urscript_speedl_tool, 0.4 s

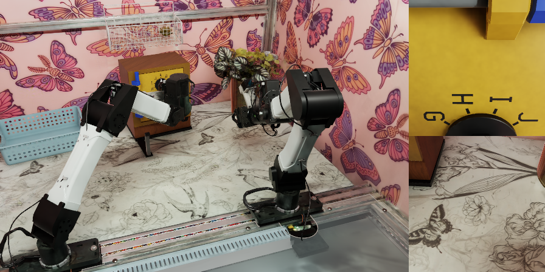R 126 579 1121, -41 45 80, 89 0 46, 59. L -148 504 1196, -42 0 91, 0 -100 0, 22. Camera 715, 0 51 86, 100 0 0

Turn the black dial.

speedl(in_tool([0.000, 0.000, 0.000, 0.00, 0.00, 0.00]), a=5) # right
rq_move(91) # right
speedl(in_tool([-0.004, 0.000, 0.001, 0.00, -0.01, 0.01]), a=5) # left
rq_move(22) # left
